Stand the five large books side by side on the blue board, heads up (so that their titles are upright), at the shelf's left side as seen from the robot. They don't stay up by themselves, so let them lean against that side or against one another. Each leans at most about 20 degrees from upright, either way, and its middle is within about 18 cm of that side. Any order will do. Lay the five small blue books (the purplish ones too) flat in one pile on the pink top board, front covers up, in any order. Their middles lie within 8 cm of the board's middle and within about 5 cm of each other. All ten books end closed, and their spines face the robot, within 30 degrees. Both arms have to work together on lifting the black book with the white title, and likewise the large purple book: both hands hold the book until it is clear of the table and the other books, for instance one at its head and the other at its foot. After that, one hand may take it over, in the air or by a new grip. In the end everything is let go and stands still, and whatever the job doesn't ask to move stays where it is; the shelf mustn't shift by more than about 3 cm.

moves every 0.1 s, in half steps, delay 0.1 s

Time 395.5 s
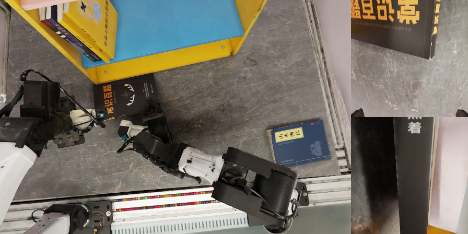C580 R481679293473536589492407535012 L427666277493596528520529406087

R503512495 L499496504
R503512495 L501496504
R503512495 L501496504
R504512497 L501496504
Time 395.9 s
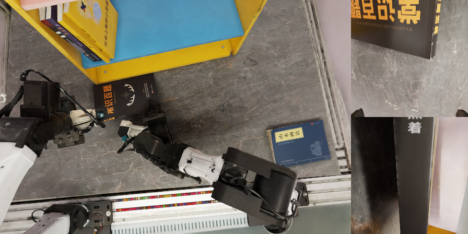C580 R481679293473536589492407535012 L427666277493596528520529406087

R504512497 L499496504
R502510500 L501498504
R502510500 L500498502
R502510500
R502510500
R502510500
R502510500
R502510500
R502510500
R502510500
R502508500
R502508500
R502500491 L475490487
R505490485502500498490 L450480473
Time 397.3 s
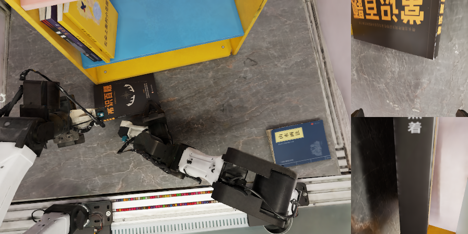C580 R481679293473536589492407535012 L427666277493596529520529406087

R505488485 L447478470
R507478474506500499490 L445476458
R508468468508498500490 L448480451495506497500
R509458464513498502490 L436478443495506497500
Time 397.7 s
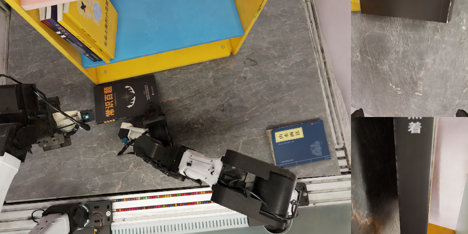C580 R481679290474535590493406534012 L417662275491595531522532408087

R505458473510498500490 L456484453495508497500
R503446473515500501490 L461482457495510497500
R502436467517500503490 L459480457495510495500
R504426458519498504490 L442472452497508494500
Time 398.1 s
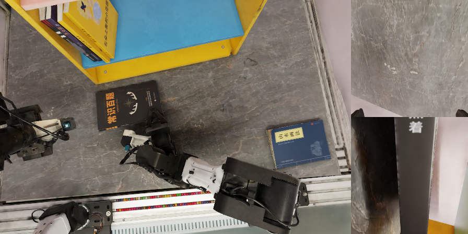C580 R483679285474534590492406533012 L407659268491595530523531408087

R498424470519498504490 L460476463499508496500
R489414486516502521490 L487484474499512496500
R480404500514506538490 L505494483497512494500
R476394501510510553490 L506494487499508494500
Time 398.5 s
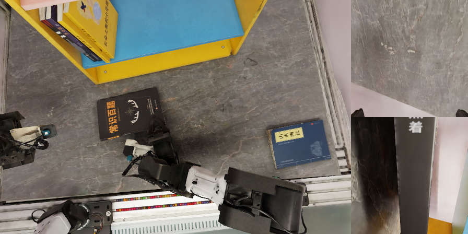C580 R484679279472533590491406532012 L399656264491595529522531407087

R471382499511512567490 L502494487499504494500
R470368502512516581490 L500494490
R468358502511518589490 L502494489
R468350504511518598490 L500496490
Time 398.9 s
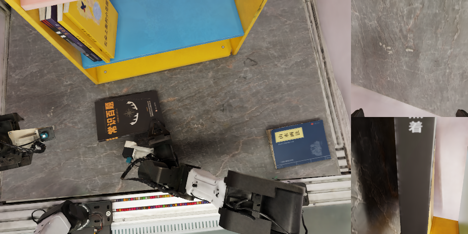C580 R484678277471533590501406535012 L398655263492595529520530407087

R471352508513518587490 L504498491
R476356515517516576490 L507500493
R479358518519516566490 L507500495
R481360520520516561490 L507500495
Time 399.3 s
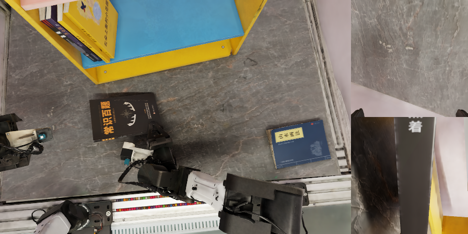C580 R482677275468531590516408537012 L398655263492595529520530407087

R479350516518518574490 L505498493
R481352516518518572490 L505498493
R482348514516520582490 L501498494
R484350511515522589490 L499500494
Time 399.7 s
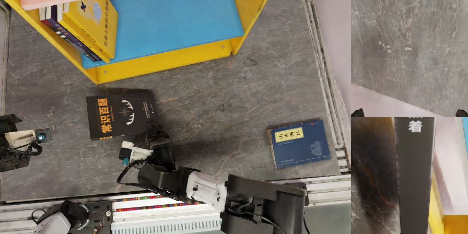C580 R482674275467528590524410536012 L398655262493595529520530407087

R486352511513524597490 L497498494
R488350511512524602490 L497498494
R492350512510524604490 L497498494
R494352511510526606490 L497500494
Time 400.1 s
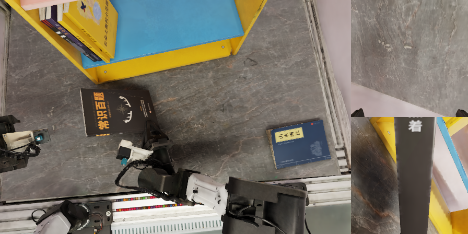C580 R480669275467521592545418535012 L397654261493595529520530407087

R494354513508524606490 L497500493
R494356513508524606490 L495500493
R495360515506524605490 L495500495
R493362518506522605490 L497500494
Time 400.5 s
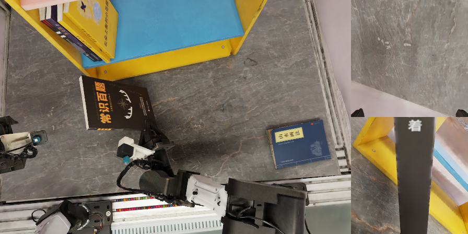C580 R480663275469513594568434532012 L396654261493595529520530407087

R493368518505520601490 L497500494
R494376520506518595490 L497502494
R496384521505518587490 L497500494
R496394523505516578490 L499502496
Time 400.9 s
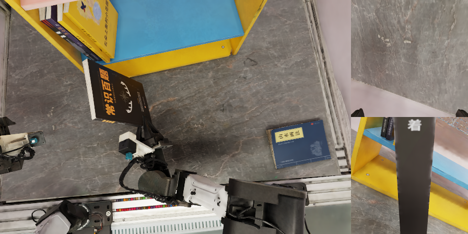C580 R478656276472505596587459528012 L394653260493595530520531407087

R500400522506514570490 L501502496
R500404522507514566490 L501504496
R501404524508514562490 L499504496
R501402526508514562490 L499504496
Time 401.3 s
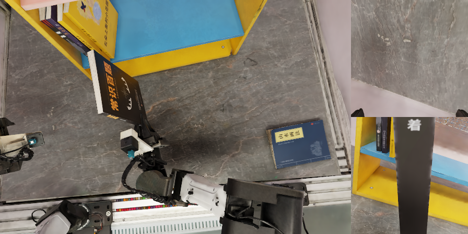C580 R477653277472503596592471527012 L394653260493595530520531407087

R503406524509512555490 L500504498
R506410521508512549490
R507416517508510543490 L502504500
R507418515510510539490 L504504497
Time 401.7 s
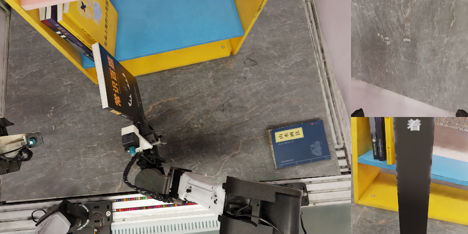C580 R476652278474501597594479526012 L394653260493595530520530407087

R507418515509510537490 L504502497
R507418515509510537490 L502502498
R507424513509510535490
R507436507508506531490
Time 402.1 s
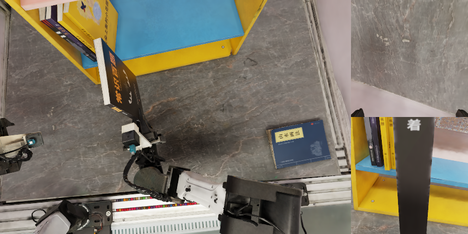C580 R476649280476499597596484523012 L394653259494595529520530407087

R506450501507504523490
R506460499506500519490
R504468497505498513490
R500474498502498512490
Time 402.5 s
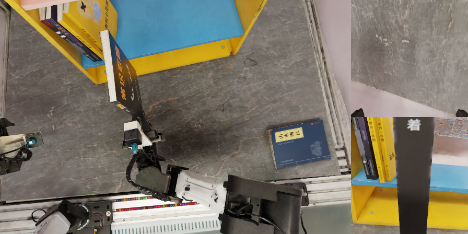C580 R477644280480495598598492520012 L394653259495596529520529407087

R500484498501498506490
R498498498
R496504499
R496506499
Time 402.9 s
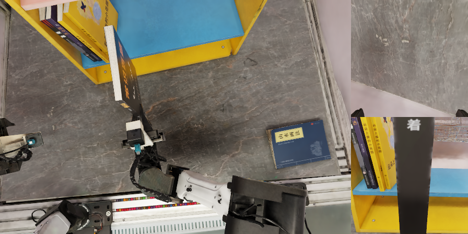C580 R477641280480493598598496520012 L394653259495596529520529407087

R496506499
R496508499
R496506499
R496506499
R496506501
R496506501
R498506500
R498504500
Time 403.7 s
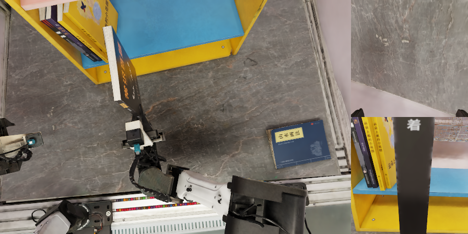C580 R477641280480494598598495520012 L394653259495596529520529407087

hold
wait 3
R497500515
R494500530502500502490
R492500540
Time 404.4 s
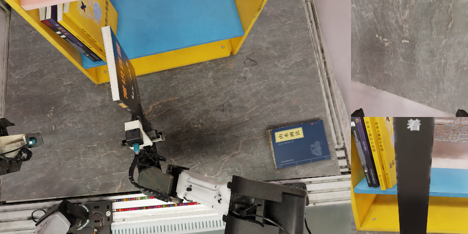C580 R477641282479493598598495520012 L394653259495596529520529407087

R490506545
R488514541
R483518538
R481518540
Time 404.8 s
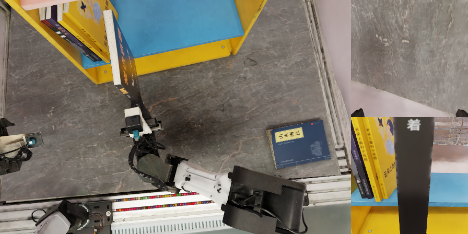C580 R476639289481492598598496519012 L394653259495596529520529407087

R480516545
R480518555499500496490
R480518563499502496490
R480520567497504496490
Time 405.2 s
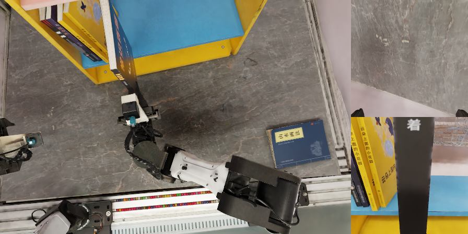C580 R474639297481492598598496518012 L394653259495596529520529407087

R480520567497504496490
R480520565497506496490
R480518565499506496490
R480520565499506496490
